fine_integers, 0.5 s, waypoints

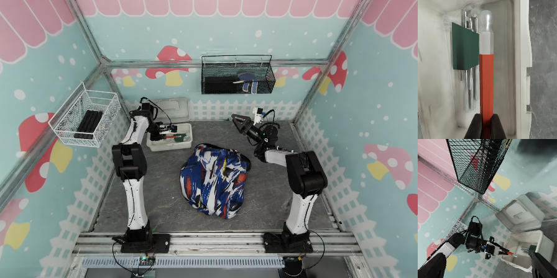R 497 -91 275, 60 77 21, 52 -17 -84, 84. L 521 296 103, 28 -25 -93, -96 -6 -27, 11. Camera -111 43 881, 62 -1 -78, 0 -100 1
49657,-9066,27549,-14241,884,-9974,8388,52065,29590,10271,-21987,21376,-5958,1149

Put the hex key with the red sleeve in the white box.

49663,-9057,27563,-14235,877,-9985,8404,54058,28681,11361,-20980,21776,-6596,0
